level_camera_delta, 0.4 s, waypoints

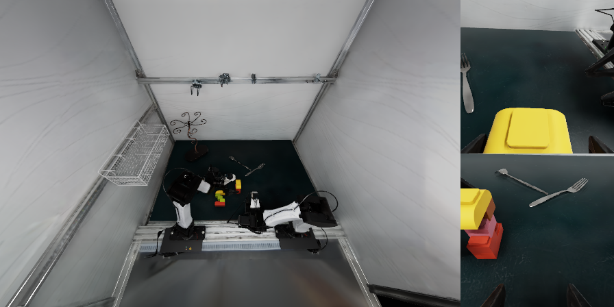R 142 818 304, -1 43 90, 100 0 1, 55. L 46 812 397, 97 26 0, 1 -4 -100, 92. Camera 886, 0 77 64, 100 0 0

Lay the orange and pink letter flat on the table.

R500500500500500500499 L506495508503497501502
